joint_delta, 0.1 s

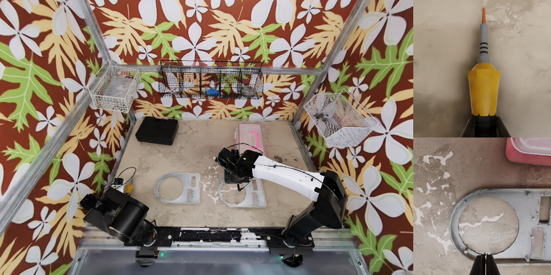R joints 53 92 74 -62 14 51, 224 -71 139, 29 -1 -96, 0 -100 1, 0. L joints 66 76 19 -13 37 59, 177 457 20, 66 0 -75, 0 -100 0, 20. Camera -127 65 865, 63 -1 -77, 0 -100 1

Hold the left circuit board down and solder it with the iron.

R500500500500500500540 L502500500498506501531
